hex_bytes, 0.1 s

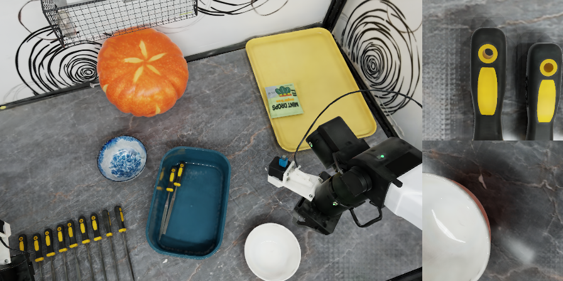R 177 633 134, -29 95 -11, 58 26 77, 26. L -403 732 43, -10 96 28, 94 0 34, 4. Camera 754, 0 90 43, 100 0 0

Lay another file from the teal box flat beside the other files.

800800800800800800B2C7FC801804800800800FFF
